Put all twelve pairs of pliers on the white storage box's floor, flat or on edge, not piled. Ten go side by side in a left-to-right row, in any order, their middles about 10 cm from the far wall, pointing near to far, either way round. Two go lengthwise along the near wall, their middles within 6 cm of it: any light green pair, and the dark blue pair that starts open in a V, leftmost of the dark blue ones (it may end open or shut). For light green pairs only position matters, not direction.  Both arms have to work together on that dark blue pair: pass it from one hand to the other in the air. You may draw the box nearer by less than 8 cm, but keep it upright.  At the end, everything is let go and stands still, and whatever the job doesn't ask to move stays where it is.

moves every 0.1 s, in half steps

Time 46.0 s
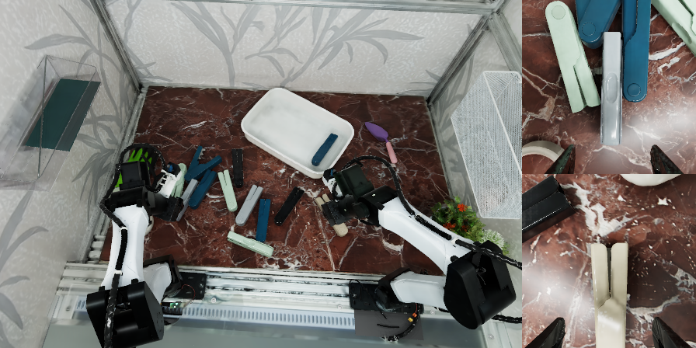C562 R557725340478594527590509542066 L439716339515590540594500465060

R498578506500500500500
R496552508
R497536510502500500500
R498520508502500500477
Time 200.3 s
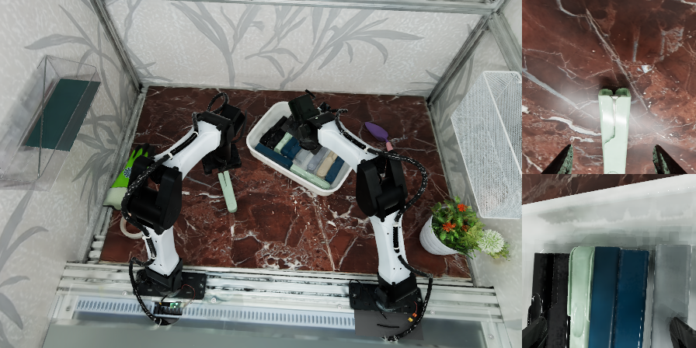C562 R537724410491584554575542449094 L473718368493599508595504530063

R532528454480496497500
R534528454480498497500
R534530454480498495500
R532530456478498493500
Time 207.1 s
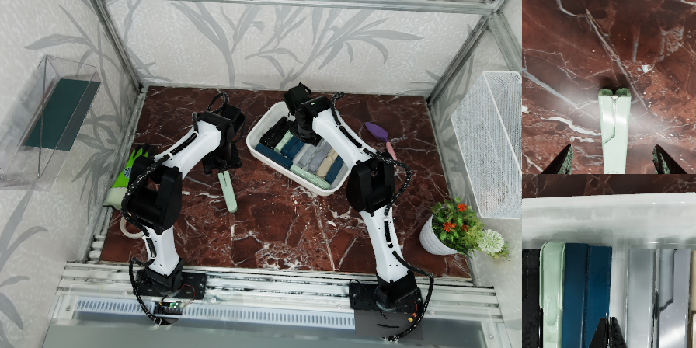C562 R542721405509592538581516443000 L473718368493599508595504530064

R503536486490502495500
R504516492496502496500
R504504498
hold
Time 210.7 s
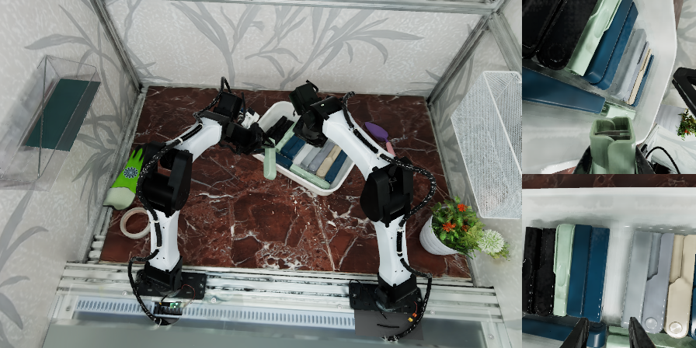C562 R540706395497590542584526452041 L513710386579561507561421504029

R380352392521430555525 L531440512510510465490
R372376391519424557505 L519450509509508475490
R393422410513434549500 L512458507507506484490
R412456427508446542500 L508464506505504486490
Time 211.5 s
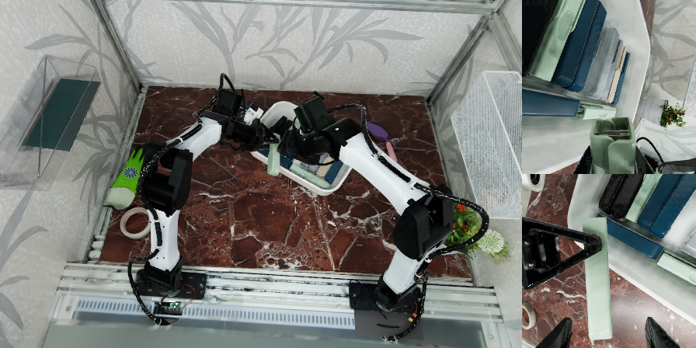C562 R520694373453582534584553487055 L516705386585552505552414500029

R482462501511492509500 L502484506504500496490
R484464499511492509500 L502488504
R484464501511494509500 L500494502
R486466501510494507500
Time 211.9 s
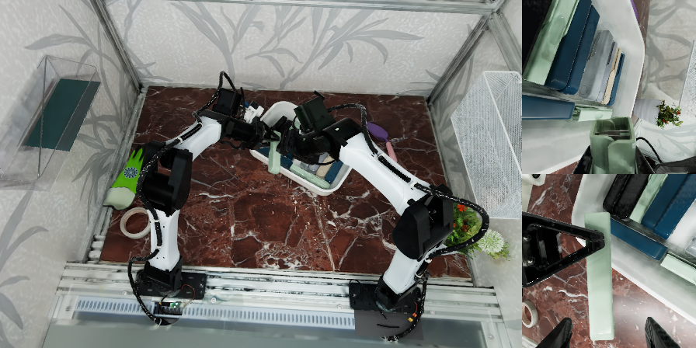C562 R519693373452581534583555489055 L516704387586550505550414499029

R488466499508496508500
R492474498506496506500
R494482500504498504500
R496492504
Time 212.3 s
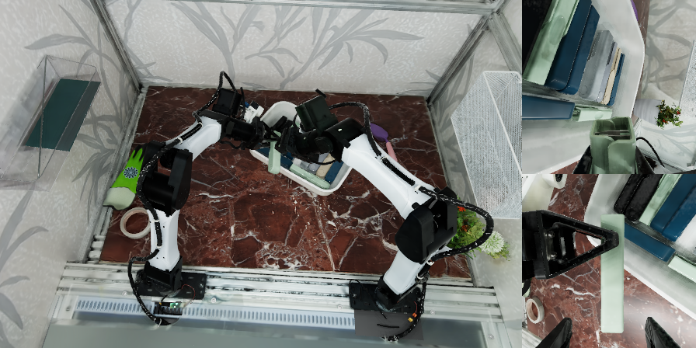C562 R518690373449578535582557492055 L516704387586550505550414499029

R498496504
R498498504
R498498504
hold
hold
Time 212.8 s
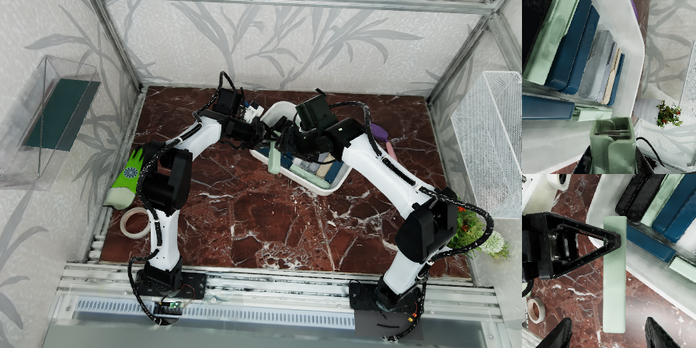C562 R518689373448578536581557492055 L516704387586550505550414499028

hold
R500504500
R500506500
R500506500
R500504500
R500504500
R500504500
R500506500
R500506500
R500506500
R494518508
R489532519500502500500
R478556531
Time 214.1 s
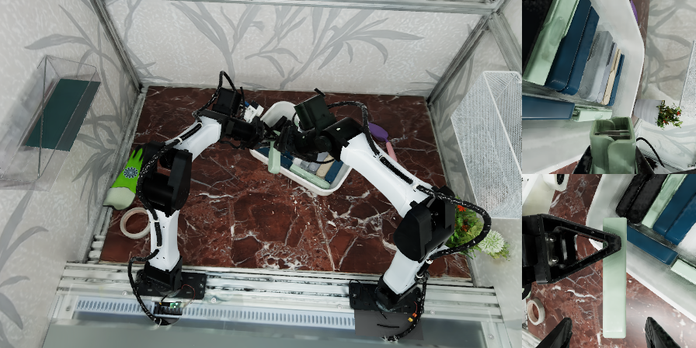C562 R517691374448578536581558493055 L516703387586550506550414499028

R468574538
R472574530
R479566517498502498500
R492540508498504498479
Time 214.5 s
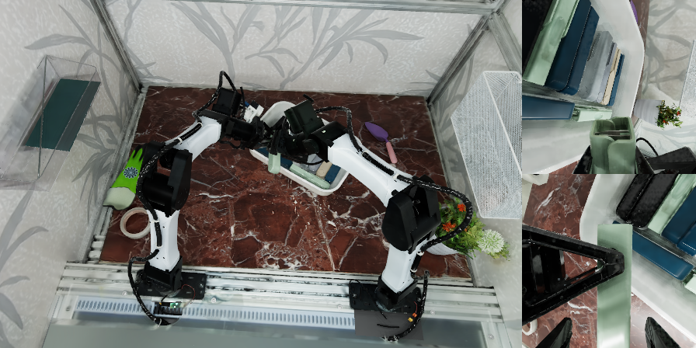C562 R512700378448578535582557493051 L516703387586550506550414499028

R500520504498504498479
R504514502498504498488
R506514502
R506514502498504498478
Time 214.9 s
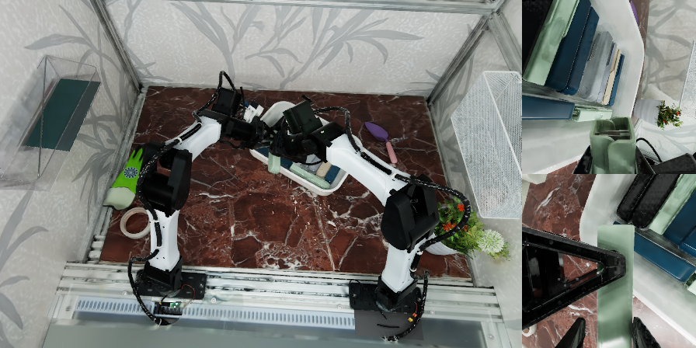C562 R512701378449578535582557493031 L516703387586550506551414499028

R504514502498504498479
R502510502498504500488 L502502498
R500510500498502502489 L502502496
R500508500498502502489 L502502496
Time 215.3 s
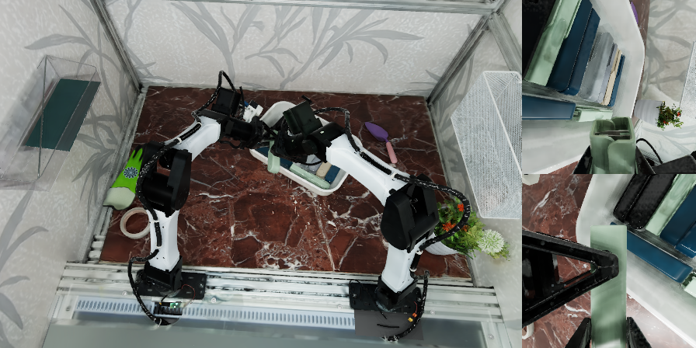C562 R512702379449579535582556493025 L516703388586551506551414499028

R500508500
R502504500
hold
L502498500500502498525
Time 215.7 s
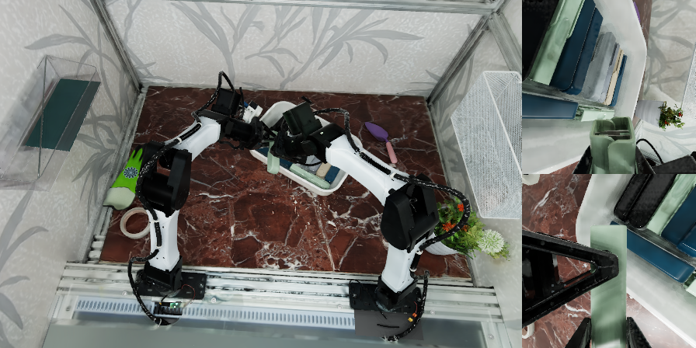C562 R512702378449578535582557493025 L515704387586551506551414500028

L502498498500502498525
L492494494498502498517
L482492493496502500500
R504498498502498496490 L455484484494500506500
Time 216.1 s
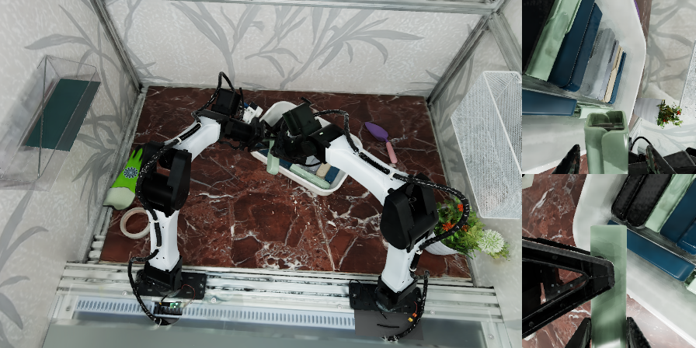C562 R512703378449579535581557490025 L515704386586551505551414501052

R504500496500498496490 L429476480495498510500
R528504504495508484490 L394480466504494532500
R551508513493520474490 L373492447511492551500
R594514543486544455490 L350512426518490577523
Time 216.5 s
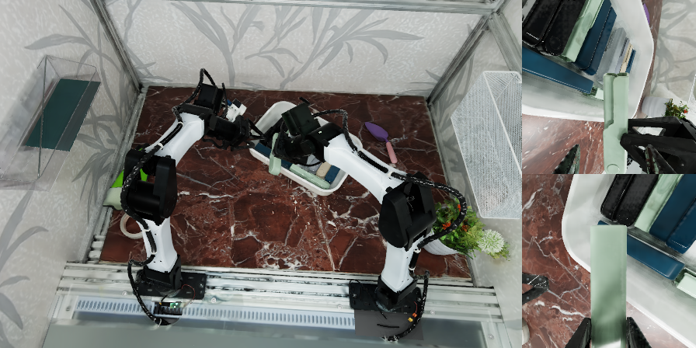C562 R515705379456583535584552485025 L500698382578561510561421501057

R626514567485562439490 L329534415519488597523
R647538590482574433490 L309546416522488609512
R659566588478578431490 L297552421524488615500
R635578559479564443490 L302550427524490611500
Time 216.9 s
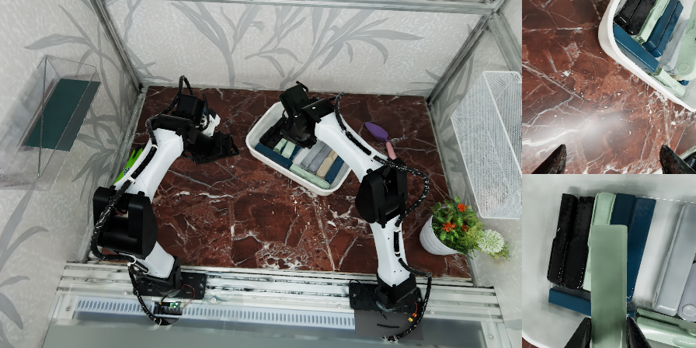C562 R531712398491592539584528453025 L476699368544586526590456496074

R604572534482548457490 L310544432522490607500
R568536504488528471490 L349534454515494585500
R540500498497516482490 L384526472510496566500
R524482493501508488490 L425522490502498544500
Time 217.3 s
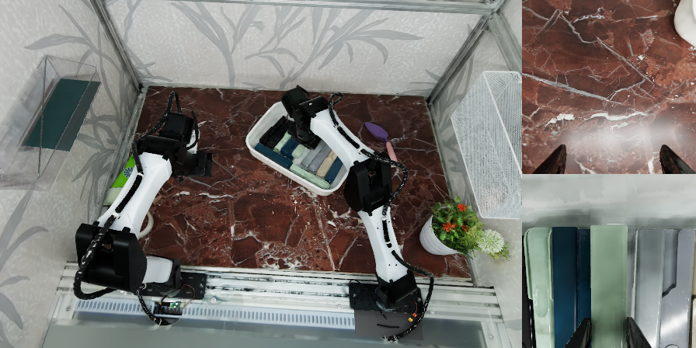C562 R541722401508594533578515439025 L457702360511593536599489496074

R518478495502504492490 L450520497498498530500
R516480495502502492490 L466514502497498520500
R514480493502502492490 L474514501497498516500
R514480493502500492490 L478512499497498512500
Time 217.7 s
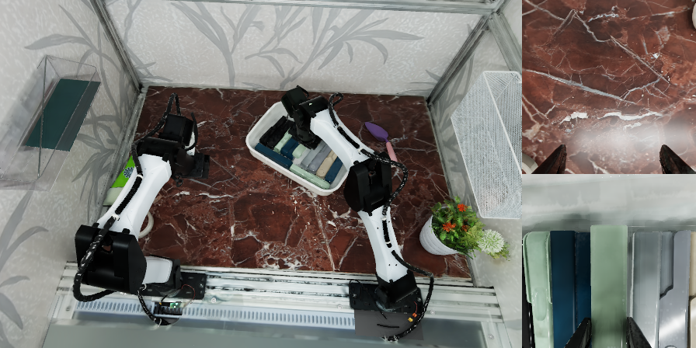C562 R542722402510594534577514438025 L454702360506593537600496496074

R512480493500500494490 L480514499497498512500
R508480496 L482512499497498510500
R504482498 L488512499496498506500
R502486500 L492510498
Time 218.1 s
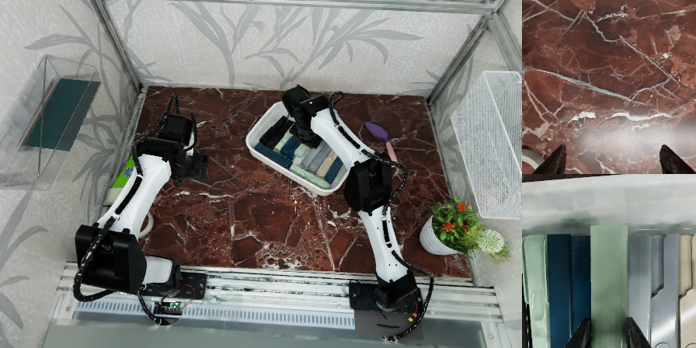C562 R543720401512593534577512438025 L452703360501593537600500497074

R500492500 L498510498
R498494500 L500508498
R498494500
R498494502
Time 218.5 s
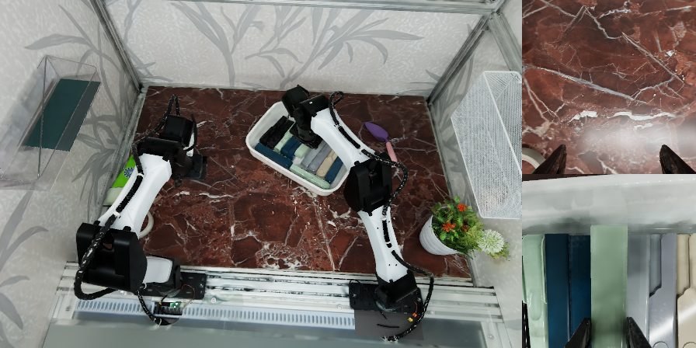C562 R543720401512594533577512438025 L451704360501593536600501497074

R498494502
R498494502
R498494502
R498494502
R498494500
R498496500
hold
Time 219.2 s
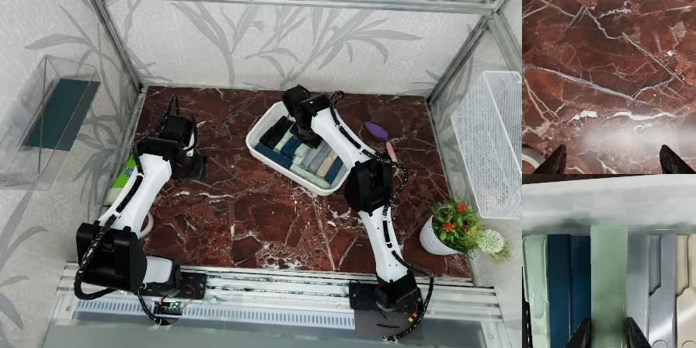C562 R543720401512593534578512438025 L451704360501593536600501497074

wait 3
R498508498
R498512498496500502490
R498526498492500500490
R498540498490500501490
R498552500490500499490
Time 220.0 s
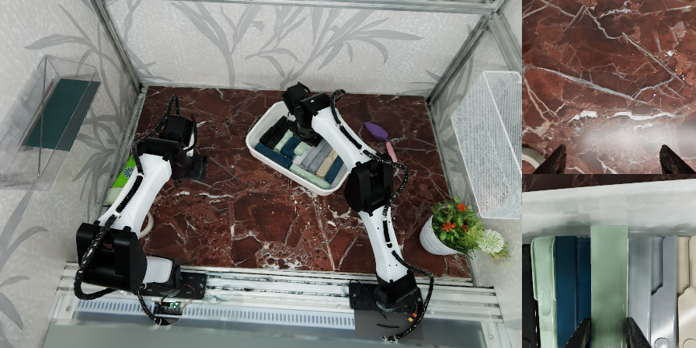C562 R543718402511593535577514438025 L451704360501593536600501497074

R500572496486500497490
R502576494484500495490
R502576494484500495490
R502566494486500497490
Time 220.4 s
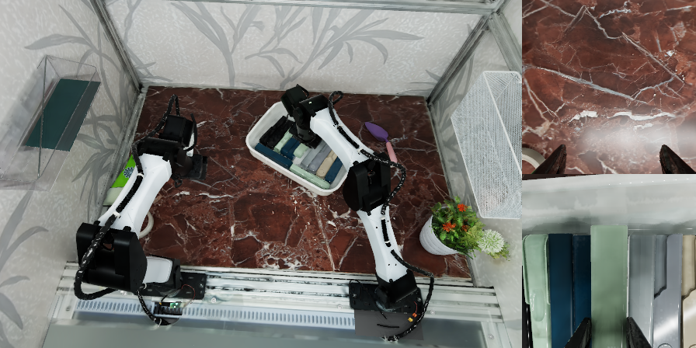C562 R543721402512594533578512438025 L451704360501593536600501497074

R502556494488500497490
R502550496490500499490
R502548494490500499490
R502550494490500497514
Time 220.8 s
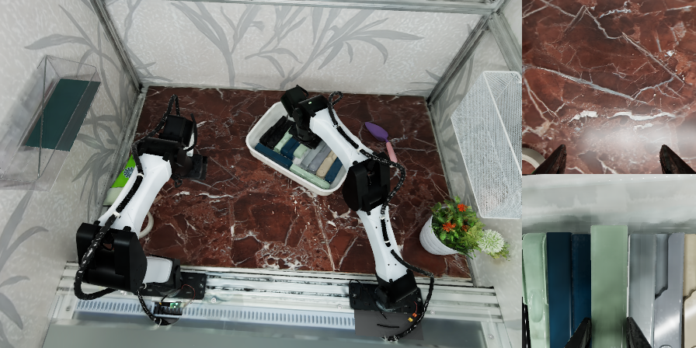C562 R543722401511594532578512438027 L451704360501593536600501497074

R502550494490502497500
R502548494490502497500
R504538496492502498490
R502518498496502500490
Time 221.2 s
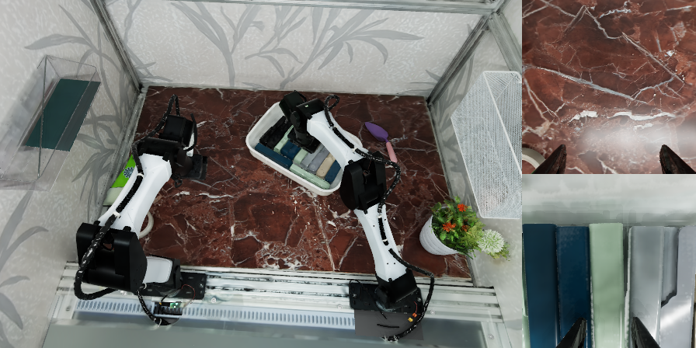C562 R543728401513595528578508438031 L451704360501593536600501497074

R500500500500500502494
R498496500
R500496500
R500496498
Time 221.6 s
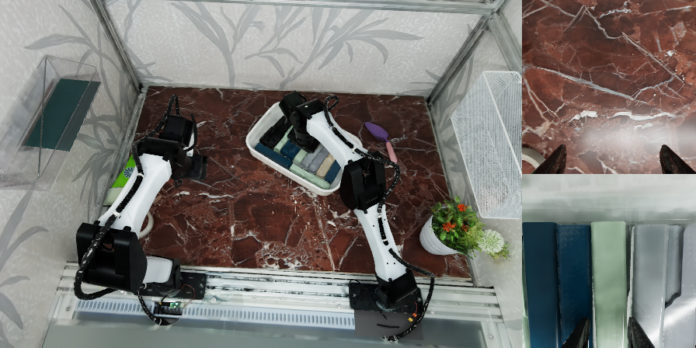C562 R542729401512595528578508438029 L451704360501593536600501497074

R502488498
R502478498502500502500
R502442498508500504500
R500404498516500507500
R489376475520498505500
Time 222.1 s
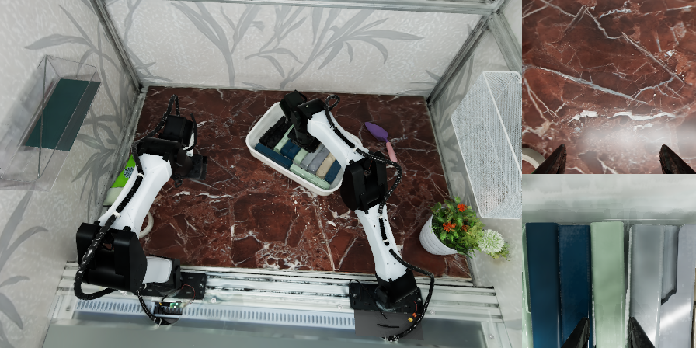C562 R543725400512595529578510438029 L451704360501593536600501497074

R479358453522498501500
R464370418521496489540
R450394389517494477540
R458430398511496475528
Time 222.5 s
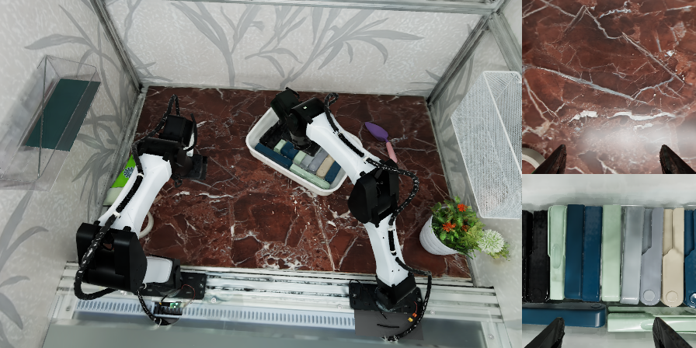C562 R534707388512592538582513444069 L451704360501593536600501497074

R476450427511500479508
R504466468509506485500
R528472491507510490500
R528470500508508494500
